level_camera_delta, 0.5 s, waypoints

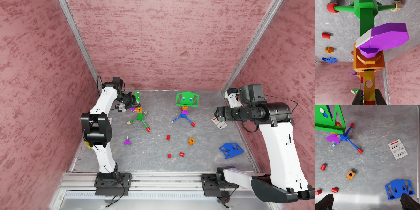R 352 512 365, -4 84 55, 100 -1 8, 89. L -107 649 524, 69 71 15, -18 -3 98, 15. Camera 863, 2 78 63, 100 -3 0

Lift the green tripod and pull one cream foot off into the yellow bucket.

R423522525523499506487 L483481491500500500519
